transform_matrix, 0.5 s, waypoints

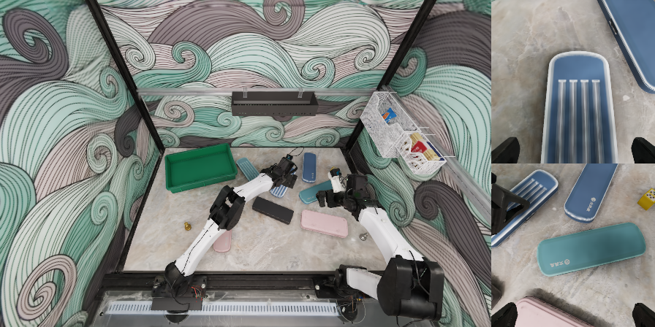R 330 -305 148, 66 12 -74, 18 -98 0, 93. L 497 -142 56, 62 -34 -71, -49 -87 -1, 93. Camera -128 50 895, 65 1 -76, 1 -100 -1
right matrix: 0.733 0.177 0.657 0.330 0.130 -0.984 0.120 -0.305 0.668 -0.002 -0.744 0.148; gripper: 0.093
left matrix: 0.617 -0.491 0.615 0.497 -0.352 -0.871 -0.342 -0.142 0.704 -0.005 -0.710 0.056; gripper: 0.093

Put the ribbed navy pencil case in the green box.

right matrix: 0.733 0.176 0.657 0.330 0.130 -0.984 0.119 -0.305 0.668 -0.001 -0.744 0.148
left matrix: 0.615 -0.498 0.611 0.499 -0.358 -0.867 -0.347 -0.149 0.703 -0.006 -0.711 0.033; gripper: 0.094
